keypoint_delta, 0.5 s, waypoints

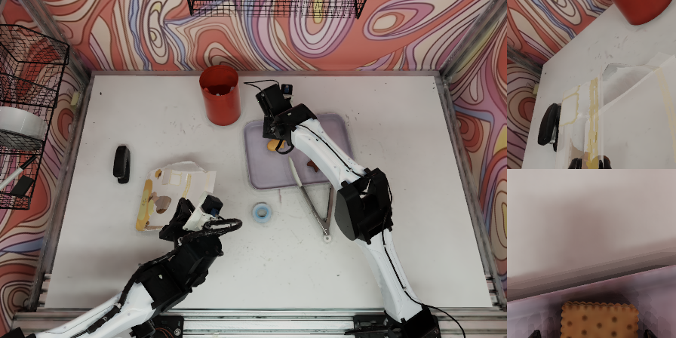R 79 884 505, 4 88 47, 100 0 -10, 61. L -163 766 240, -20 32 92, 74 67 -7, 12. Camera 906, 0 92 39, 100 0 0

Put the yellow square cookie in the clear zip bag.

R501513499497503495506501494 L500500500491492501509508499
